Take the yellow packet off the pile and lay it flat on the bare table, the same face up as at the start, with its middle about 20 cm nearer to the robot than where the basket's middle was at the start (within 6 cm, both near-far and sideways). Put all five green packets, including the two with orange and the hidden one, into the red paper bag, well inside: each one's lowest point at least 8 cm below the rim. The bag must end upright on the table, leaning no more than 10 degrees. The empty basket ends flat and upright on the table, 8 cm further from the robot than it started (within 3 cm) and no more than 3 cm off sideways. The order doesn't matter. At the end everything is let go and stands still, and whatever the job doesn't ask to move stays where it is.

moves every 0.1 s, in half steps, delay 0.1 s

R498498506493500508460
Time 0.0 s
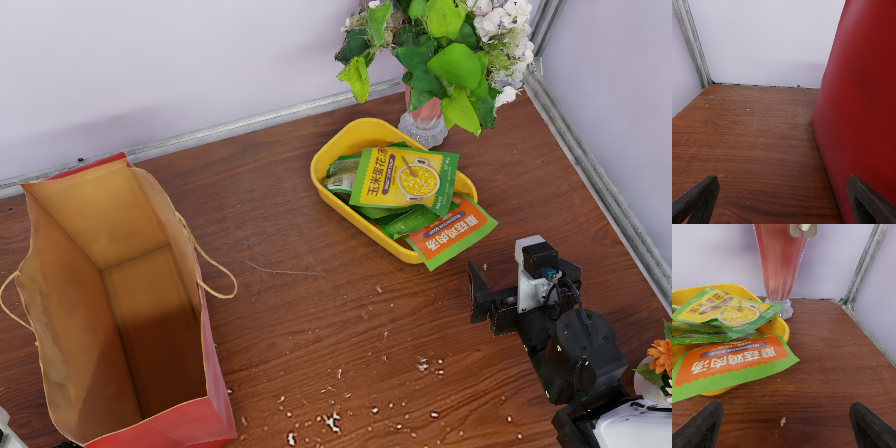C564 R559670330481525595597492522094 L412667283467521592594496534094

R498496512487502515460
R494488519479502527470
R492478529473504535489
R491482528468504540494
R490496524461502542500
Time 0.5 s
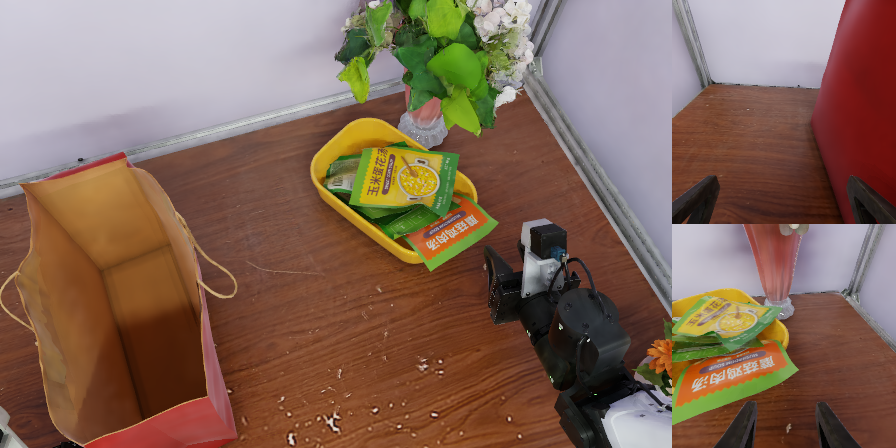C564 R559668333480531593598504520045 L412667283467521592594496534094

R490506518456502542500
R491506516456502542500
R486500516458502543500
R485492518460502544500
R485488518460502544500
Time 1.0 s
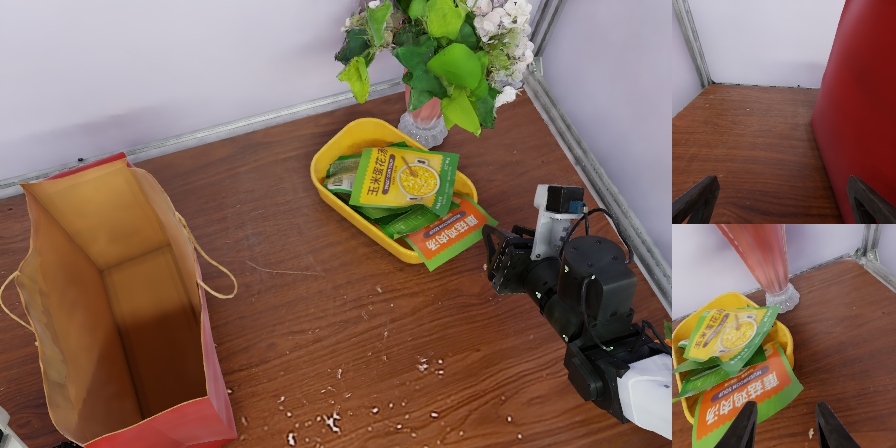C564 R558667339473545585594531513044 L412667283467521592594496534094

R485492518460502546500
R486498516458502545500
R484504516456502544500
R484502516456502544500
R484496518458502543500
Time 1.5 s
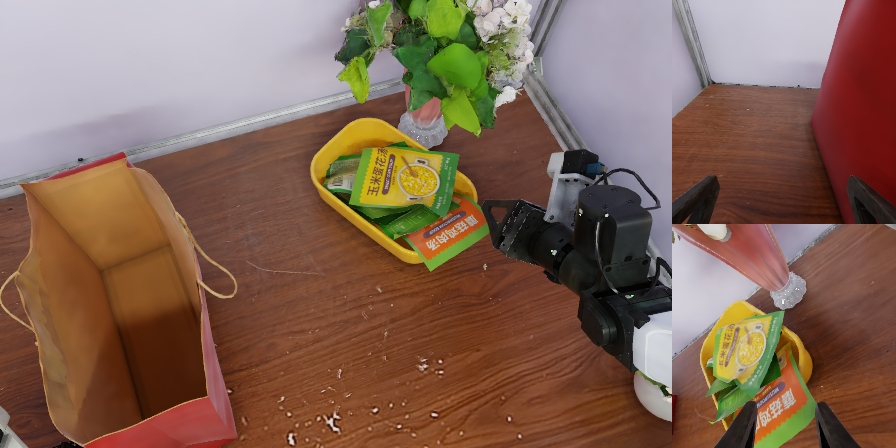C564 R557664345463554575583556500044 L412667283467521592594496534094

R484494518458502543500
R482492517460500544500
R482494517460500546500
R479494518460502546500
R473502523461502542500
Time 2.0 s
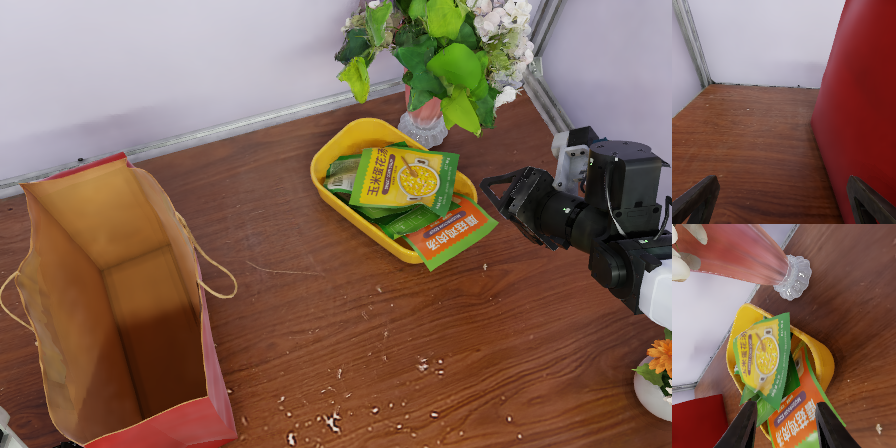C564 R556663350451559564566573483044 L412667283467521592594496534094

R469506523467500537500
R470508522470500532500
R475510517480500523500
R480506515489500515500
R483504513495500509500
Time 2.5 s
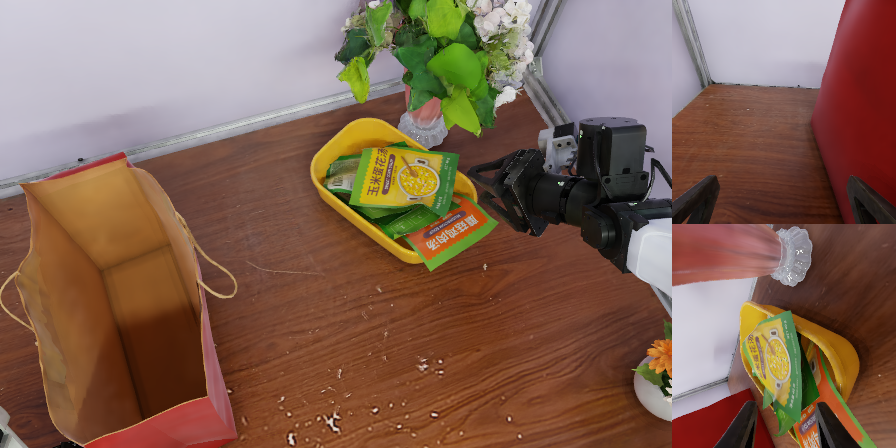C564 R552665354441560554551580468044 L412667283467521592594496534094

R482502515
R483500520
R482498522
R482494522506498502500
R485490520506498502500
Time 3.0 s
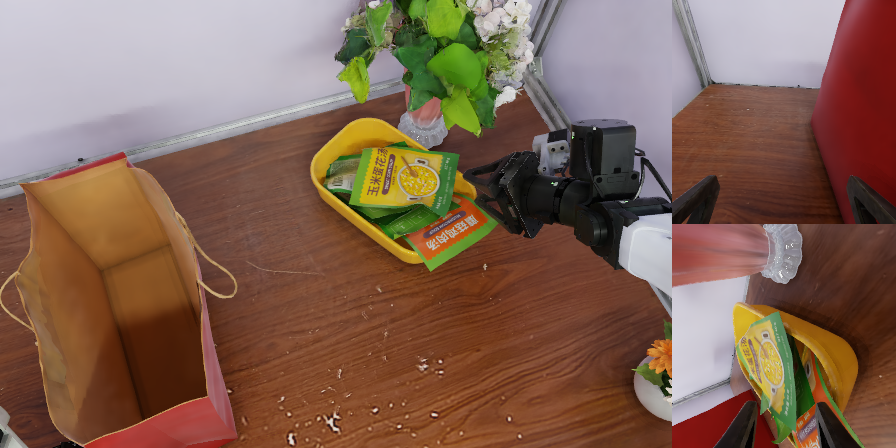C564 R551669355440561552549579464044 L412667283467521592594496534094

R488486517506498502500
R491486516506498502500
R491490514506498502500
R491490514506498502500
R492492512
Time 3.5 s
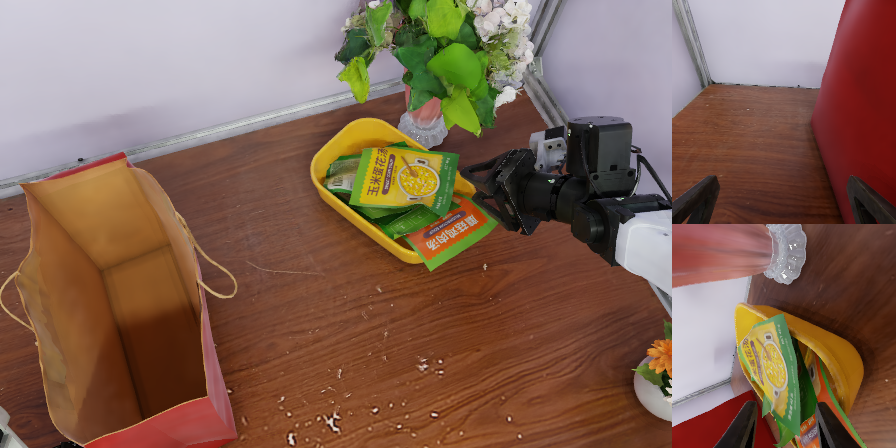C564 R550668356440560552549580465044 L412667283467521592594496534094

R494492506
R497494503
hold
hold
hold
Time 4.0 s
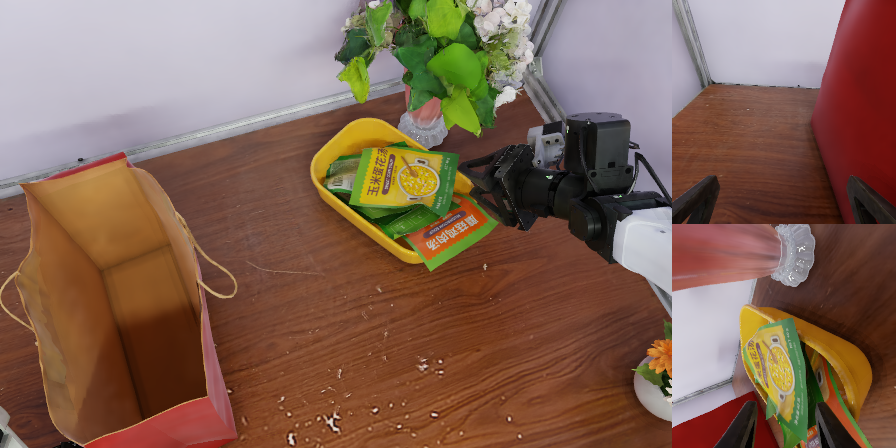C564 R549667357439559553549580466044 L412667283467521592594496534094

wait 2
R493506508503508503500
R487512519504514506500
R485524520505514504500
R493538515500512500500
R501540511498510499500
R503534509499508497500
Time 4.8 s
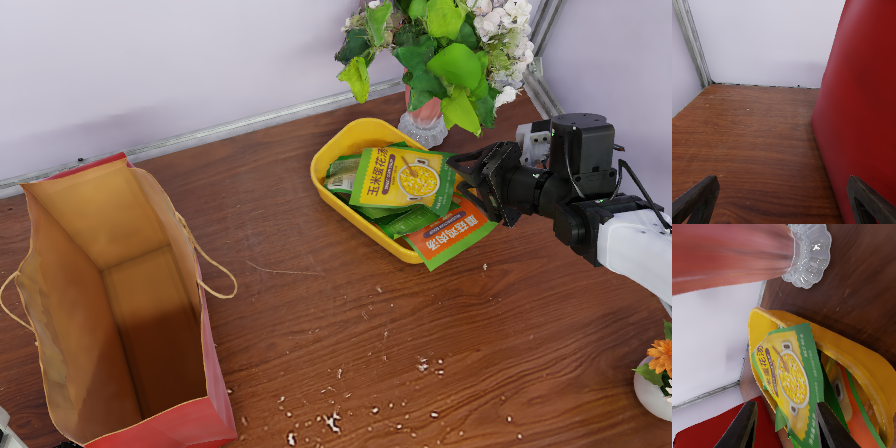C564 R545668360438555556545583468044 L412667283467521592594496534094

R504526506499506497500
R504522501497506495500
R504518499497506495500
R504516501497506495500
R504516501497504497500
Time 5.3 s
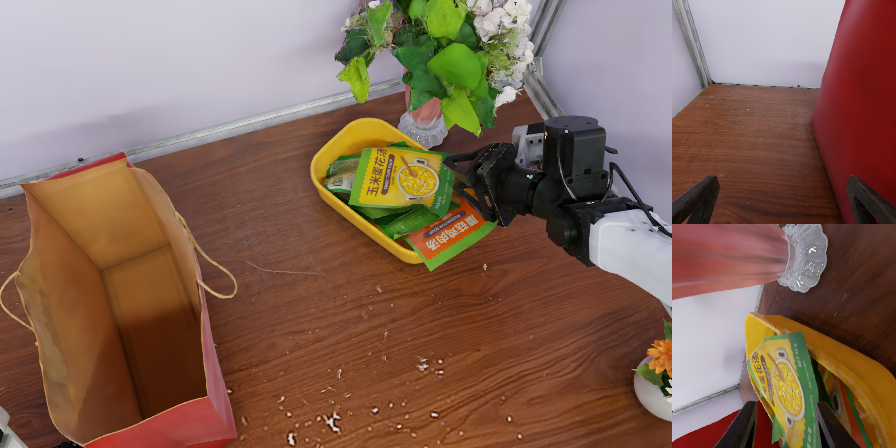C564 R544670362439555557544584467044 L412667283467521592594496534094

R503516503
R500514506
R499510508501504498500
R499508510
R498506512504506499500
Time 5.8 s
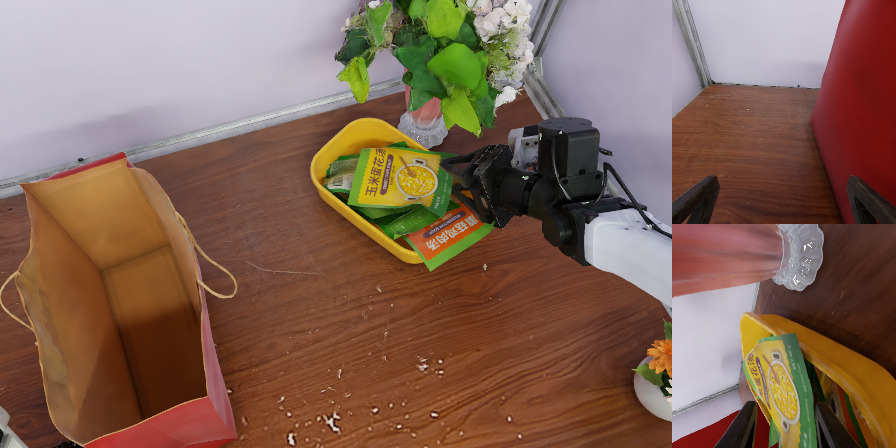C564 R544672362439555557544583466044 L412667283467521592594496534094

R500506513503506499500
R498506512503506497500
R498508512
R499508515
R503506511
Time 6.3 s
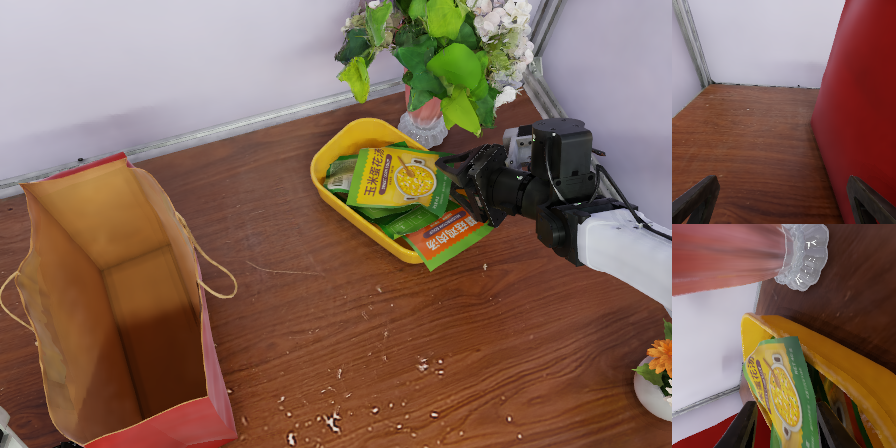C564 R542673363439554557543584467044 L412667283467521592594496534094

R505504510
R506504508501504498486
R506506508501504498486
R508506507501504496476
R511504506501504496483
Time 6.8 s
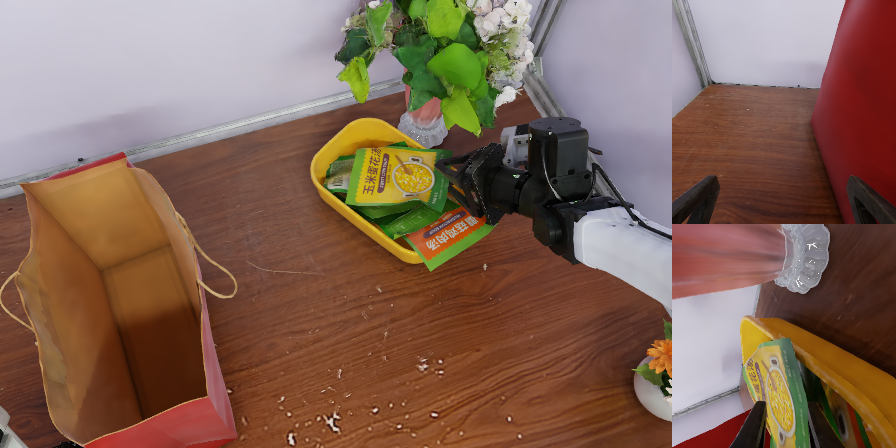C564 R542674364439554558543584467027 L412667283467521592594496534094

R511498506503504499483
R511494506504504499491
R511486506511504506491
R509480505515504511495
R511458491520504517500
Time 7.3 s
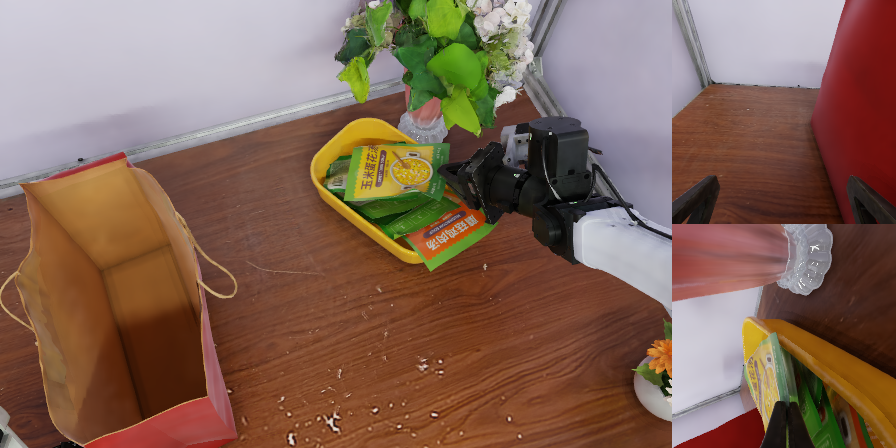C564 R541673365439553559542585468004 L412667283467521592594496534094

R516438478524502523500
R521422456525506521497
R522408440528512518497
R517404430529514514497
R513422456526512511497
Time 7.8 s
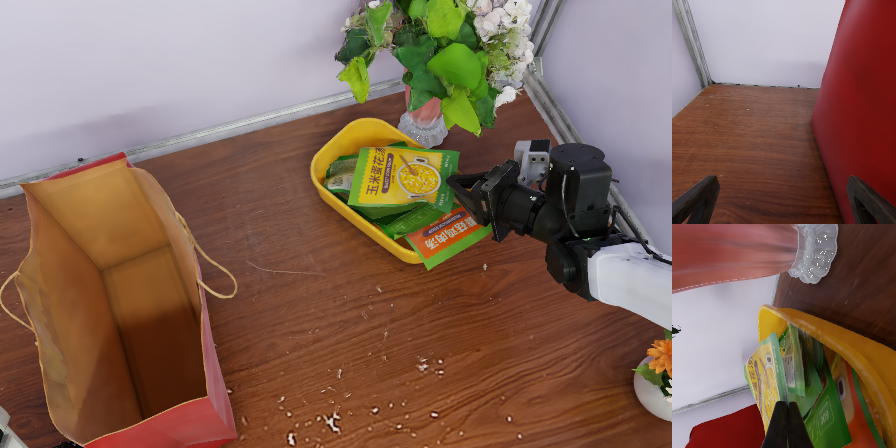C564 R543669358436543563533590472004 L412667283467521592594496534094

R511444455520518504497
R509468442513522500497
R511482417506526496497
R514476439508524496497
R520474446510526495497
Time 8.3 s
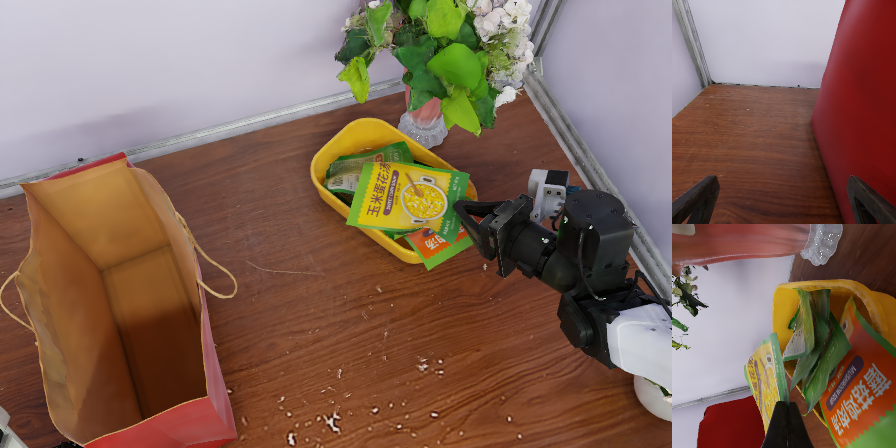C564 R543662344438537570529593477004 L412667283467521592594496534094

R522486440506530494497
R523498419503532492497
R522496440502528494497
R528498442501530492497
R532508437497534491497
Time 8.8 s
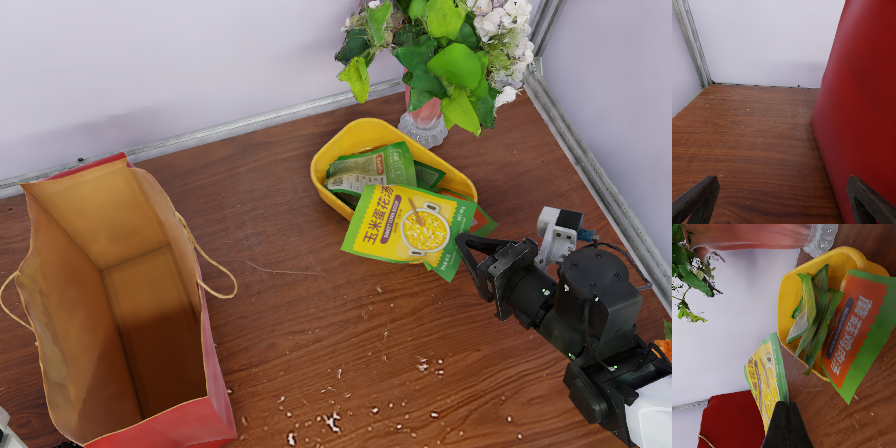C564 R542657329447534578529593479004 L412667283467521592594496534094

R530516417495534490497
R533516437497532491497
R540520442495536490497
R543528441494538487497
R540528431494536487497
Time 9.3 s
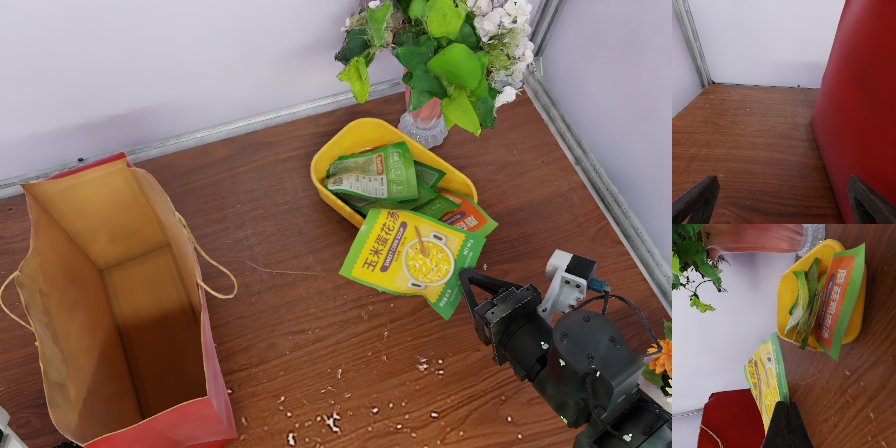C564 R541655316455534583529593478004 L412667283467521592594496534094

R545524441496536488497
R551526468496534488497
R551530475494532487497
R547530478496530488497
R539524473497524489497
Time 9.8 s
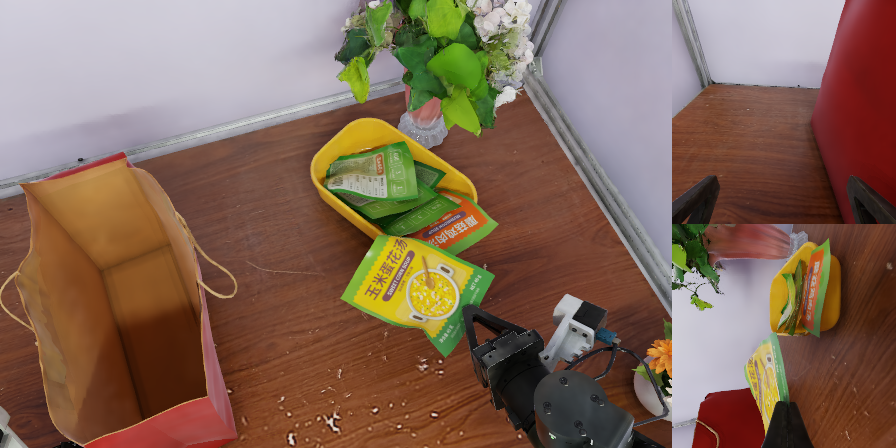C564 R541656305464536586529592474004 L412667283467521592594496534094

R539518479499524491497
R541518484499522491497
R539516485499522491497
R537512485501520492497
R533510484501520492497
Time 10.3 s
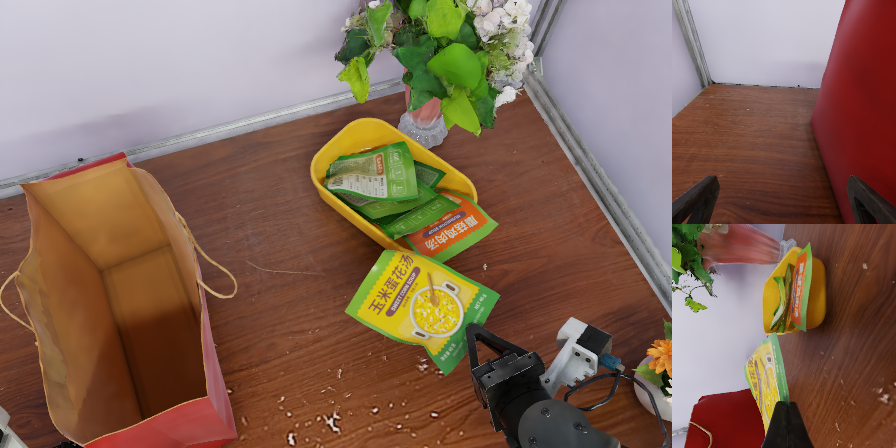C564 R542657299470539587530591470004 L412667283467521592594496534094

R533506490503518492497
R532504498504516495497
R532500504504516495497
R528498503504514495497
R527500503504512495497
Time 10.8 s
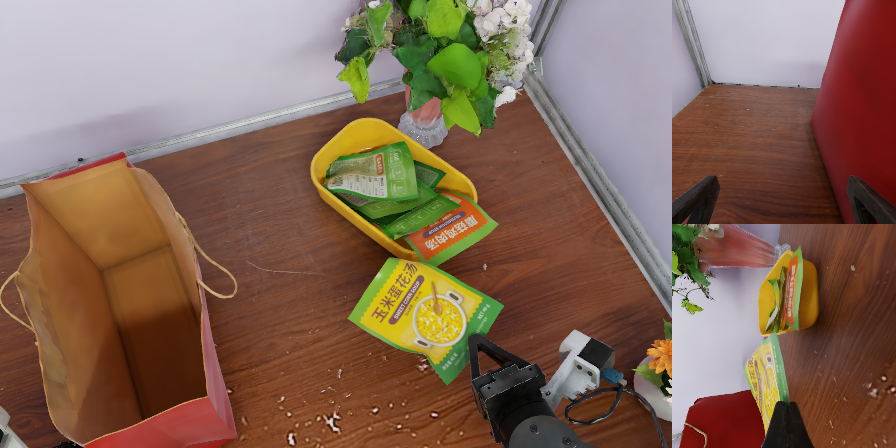C564 R543658297473539588530590469004 L412667283467521592594496534094

R524498504504512495497
R520498503503510497497
R514502503501506496497
R508502501
R504502499
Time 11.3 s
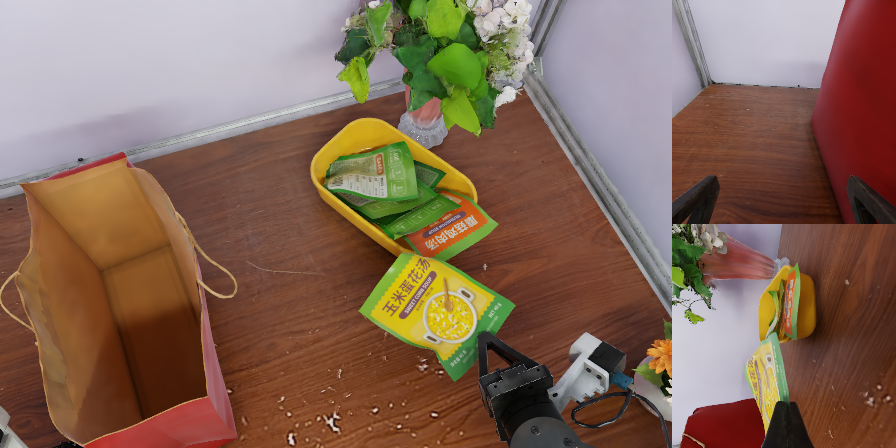C564 R546658298478539590530590469004 L412667283467521592594496534094

hold
hold
hold
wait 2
R496532499492502504497
R495562496482506509497
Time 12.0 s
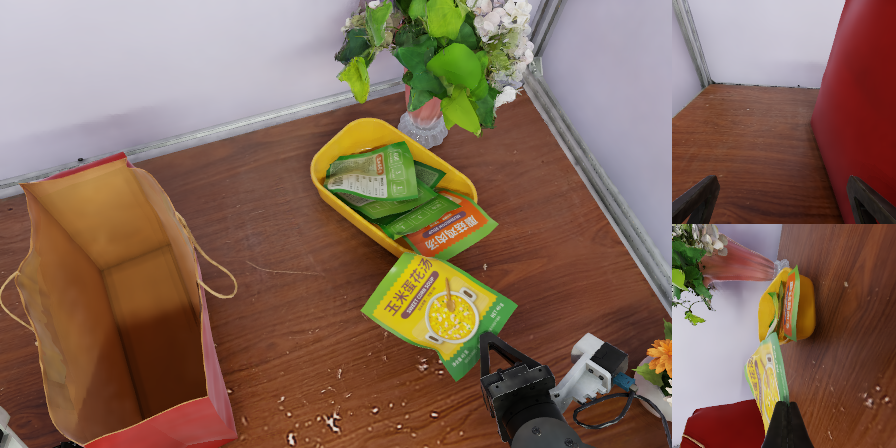C564 R546658297478539590530590468004 L412667283467521592594496534094

R494586494477508513497
R489596494475508517497
R485592493478506522497
R482584496486504523497
R481580500492502523497
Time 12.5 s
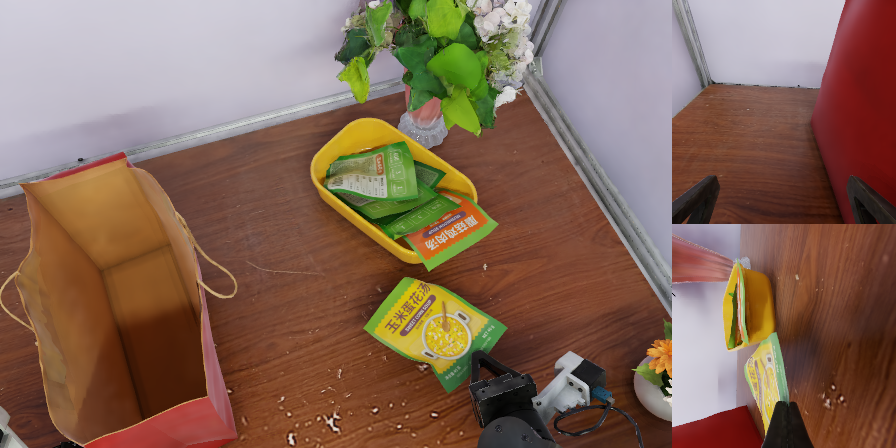C564 R547676296483551584528584455004 L412667283467521592594496534094

R480554504499500521497
R477524507503500524497
R480514504503498518497
R485510501502498513525
R489506501501498511525
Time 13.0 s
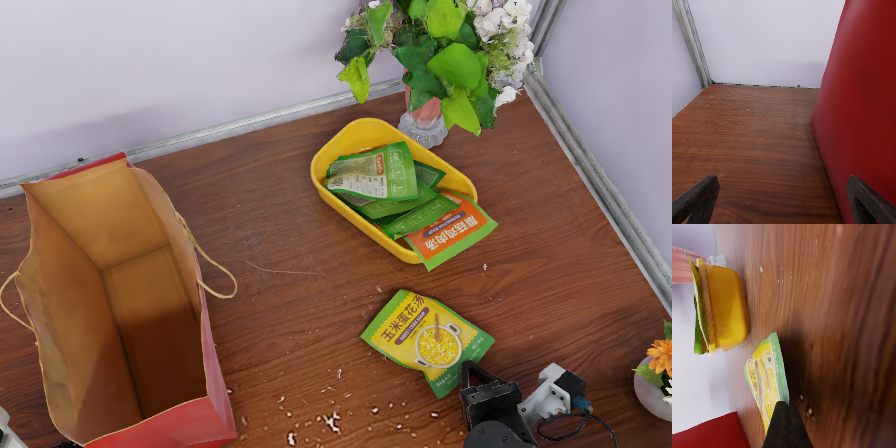C564 R546687296483552584523585453007 L412667283467521592594496534094

R492502499499498508518
R492502499498498506500
R494504498498496506500
R495506496
R500502481499494496500
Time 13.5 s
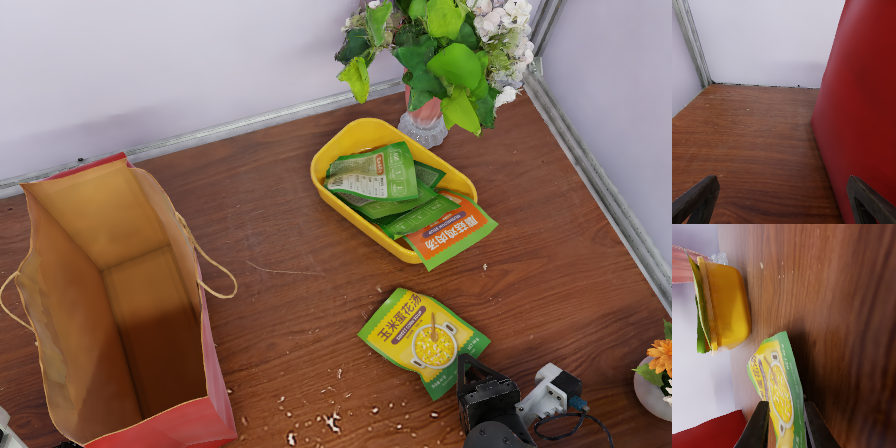C564 R545687296481550584520586453027 L412667283467521592594496534094

R506500464500490487500
R513472456503488478500 L484490480500500500460
R526452454506488468500 L466480457500500500460
R533462469504496468500 L468480458500500500460
R535442490499504470521 L470450458492506499476
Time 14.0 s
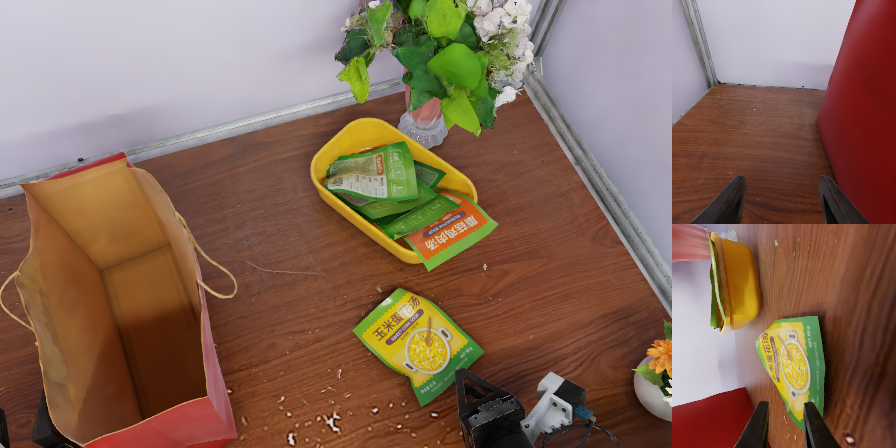C564 R543680290472547583524588458027 L408664279465520591593495537049

R538426506494510473521 L475434462478514495486
R530432531490516486511 L479418474470516494500
R526450549488518498500 L496426494463518490500
R519488557481516500500 L513474504449520483500
R505506535482506498500 L517516499450516479500
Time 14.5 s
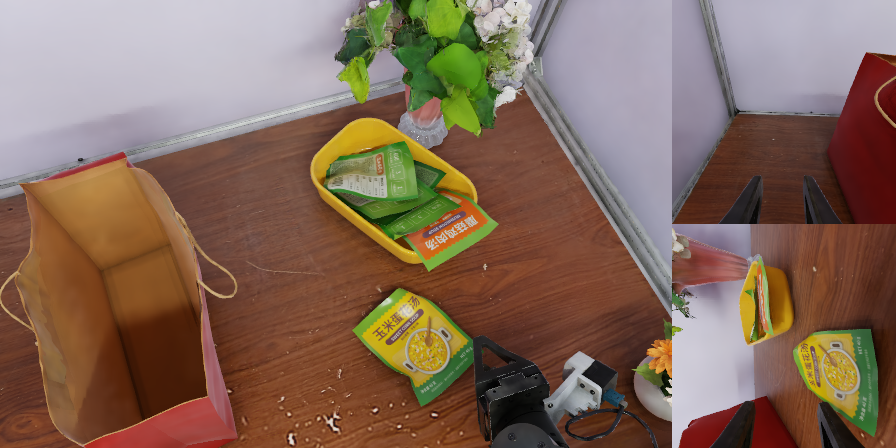C564 R546665295481549585520587455048 L401640275466519592594499534031

R489496545485500501500 L518504496456512481500
R483488558487498502500 L514482496459510484500
R480480578489500503500 L512450502463510485500
R476478559495496503500 L513456500472510491500
R473478561495492503500 L527466503471508486516
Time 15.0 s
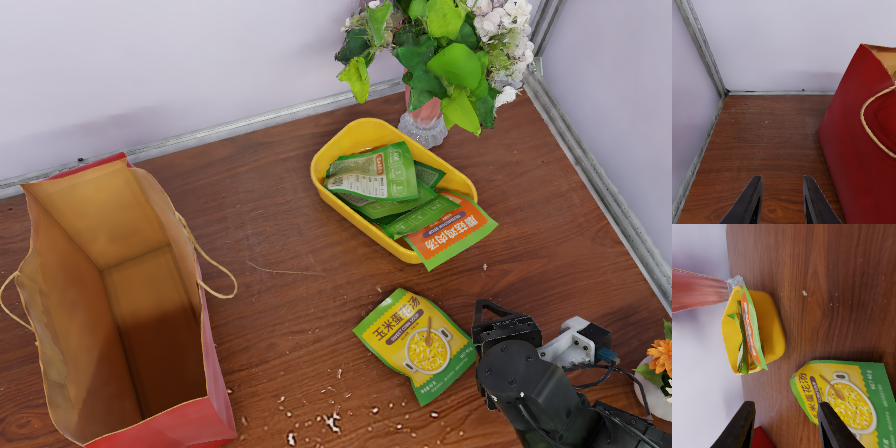C564 R549668306490559580518580443048 L401633277473540588595499530031

R477478568495494503500 L540474505471504480516
R478478585491496501500 L548456514472502478508
R480480565496496501500 L534462505478498484500
R479482563496494501500 L539472504481492481500
R482484568494496500500 L550486508482486477500
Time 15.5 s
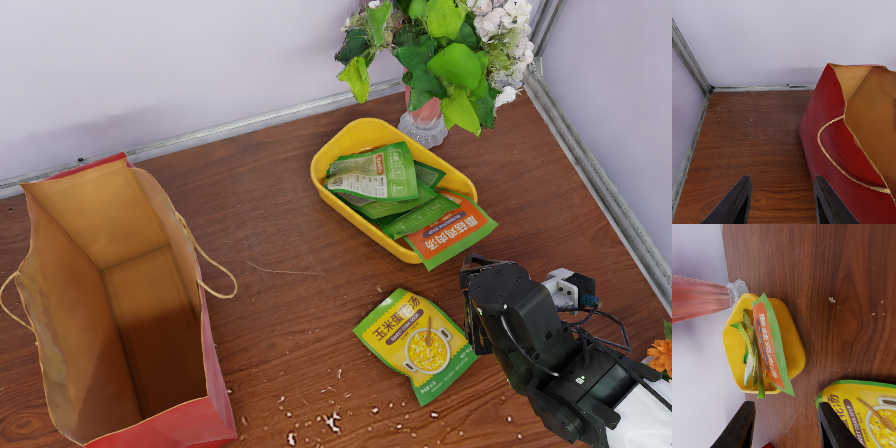C564 R546666321491564576516576437048 L408619282482552583597494525046

R481484582492498499500 L565478520484484473500
R487486563492498497500 L544478513488484479500
R487492557491498497500 L540480511492478479500
R489498559487498494500 L546488513495476477500
R489500577485500493500 L564486523496476475500
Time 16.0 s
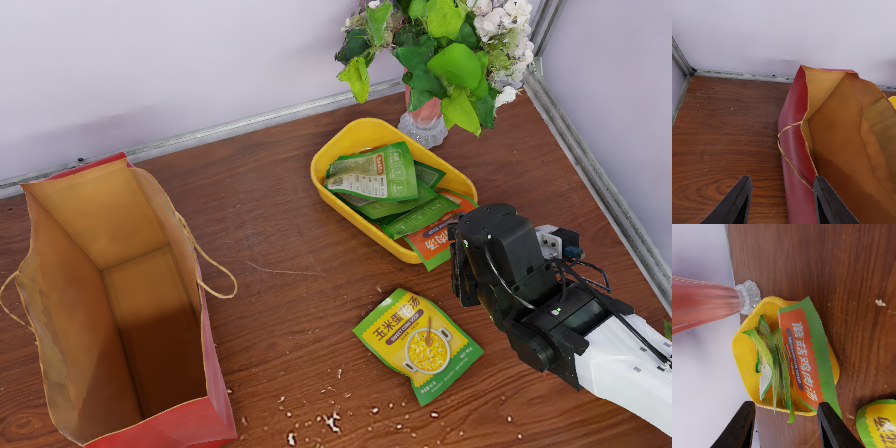C564 R544664334491566574515575435048 L419615286485559579595485528046

R494500557487498494500 L547486518498478480500
R489506545489498494500 L540482518500474481500
R484512535489496494500 L540482518500472481500
R479514537491498495500 L546478521500474481500
R484514535491498495500 L542482520500476481500
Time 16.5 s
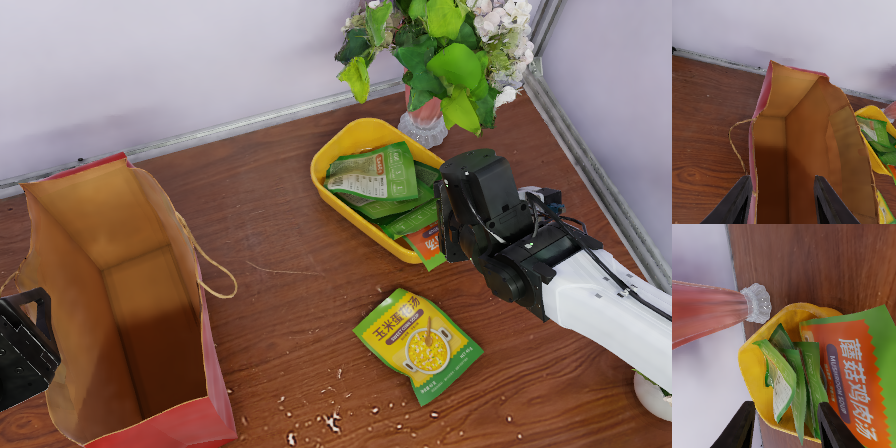C564 R541664348494570571514571431048 L435612292487562577589473537046

R491508522493498496500 L518490508500478487500
R492506516494498498500 L511492504499480489500
R492506512494498498500 L511492504499484491500
R489510513495498496500 L514488509500486494500
R490510511 L514490509500488494500
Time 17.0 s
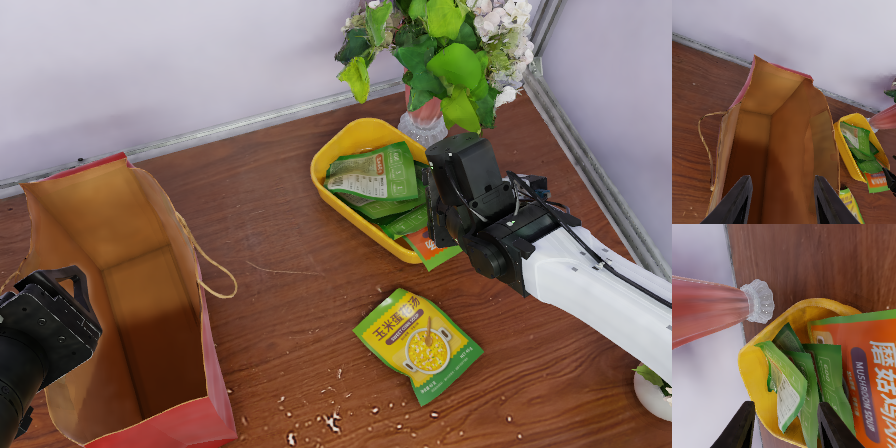C564 R538666353494571570514570430048 L442611295487563576583465543046

R491508509 L509494505499488496500
R491506508 L508494503499490496500
R491504509 L508492503499490497500
R491506509 L509492505499490497500
R494506506 L505492504499492497500
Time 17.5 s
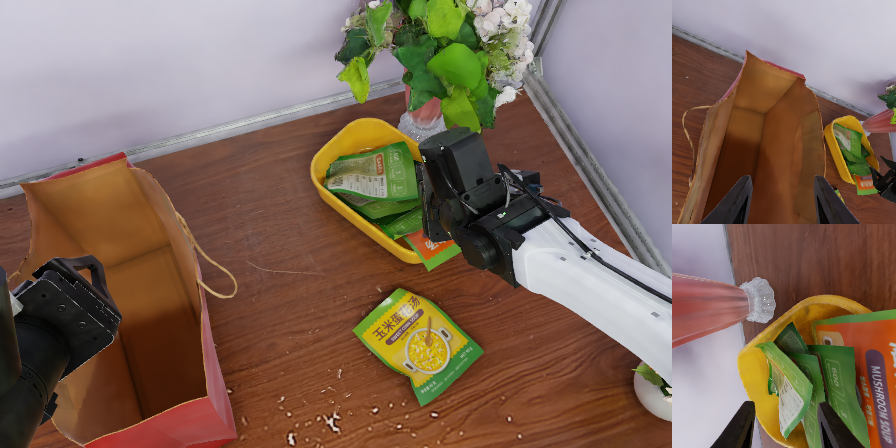C564 R537667355494572570515570430048 L445610297486563576580462546046

R497506503 L499496502498492499500
L494498498497494501500
L494496498
L494496498
L494496498
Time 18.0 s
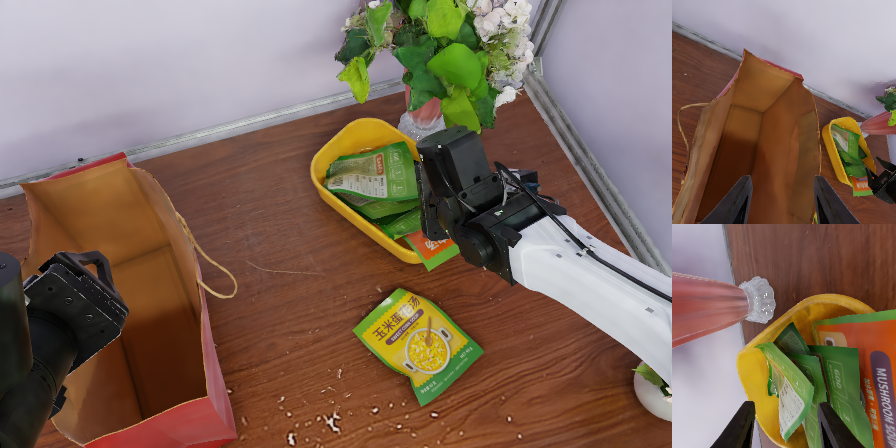C564 R537667355494572569515569429048 L446610297486564576579461547046

L496498499
hold
hold
hold
hold
